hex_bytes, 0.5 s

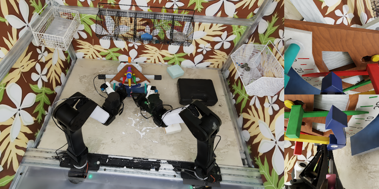R -33 753 520, -69 18 70, 26 96 1, 11. L -94 756 581, 20 14 97, 50 -86 2, 11. Camera 876, 2 82 57, 100 -3 0

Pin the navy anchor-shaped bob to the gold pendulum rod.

800800800800800800FFF81F83F7F9800800800FFF
